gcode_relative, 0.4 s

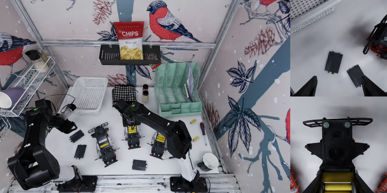R 317 27 127, 32 7 -94, 18 -98 -1, 49. L 272 379 159, 33 -21 -92, -49 -87 2, 70. Camera -117 -41 903, 64 -2 -77, 1 -100 3

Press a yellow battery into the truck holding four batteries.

T1 G91 G1 X-0.1 Y-0.4 Z-0.6 A0.0 B0.0 C0.0 S41.6
T2 G91 G1 X0.0 Y0.0 Z0.0 A0.0 B0.0 C0.0 S70.0
